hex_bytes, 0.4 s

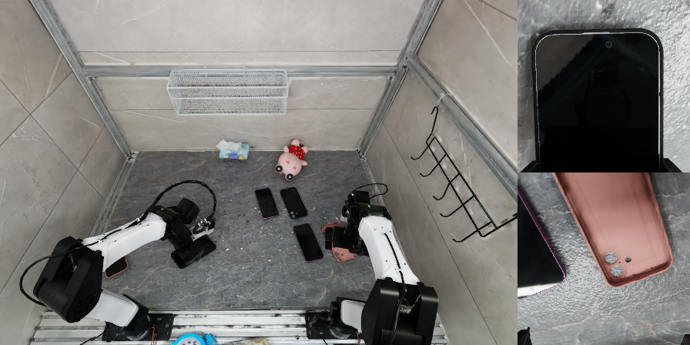R 282 787 326, 1 100 6, 99 0 -17, 90. L -236 844 339, 9 100 2, 66 -5 -75, 74. Camera 888, 0 77 64, 100 0 0

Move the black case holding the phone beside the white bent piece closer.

800800800800800800013796937814710898B6066B
